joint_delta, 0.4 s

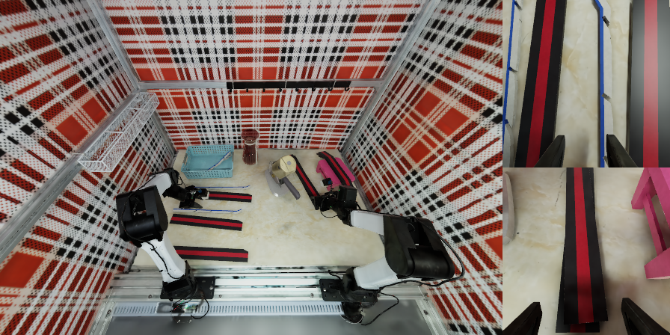R joints -4 92 33 16 -15 -14, 386 -287 45, 72 21 -66, 28 -96 0, 76. L joints 18 112 75 -59 33 112, 341 319 55, 8 -54 -84, -100 1 -10, 38. Camera -43 58 798, 64 1 -77, 1 -100 0

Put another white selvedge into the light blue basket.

L506521486464499517499
